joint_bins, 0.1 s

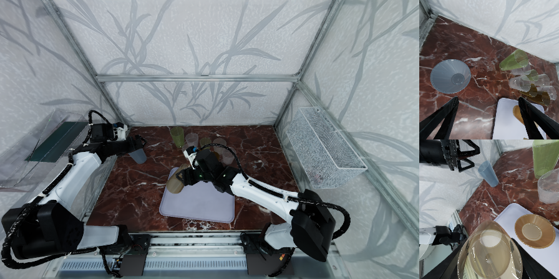R joints 50 84 58 -8 -17 27, 247 54 205, 29 79 -54, 61 -59 -53, 67. L joints 8 82 68 -33 17 -14, 399 308 217, 67 -21 -71, 12 -92 38, 95. Camera -48 -59 799, 64 0 -77, 0 -100 0

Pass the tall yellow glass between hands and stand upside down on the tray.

137 132 134 119 138 120 141 130 131 128 131 118 137 254
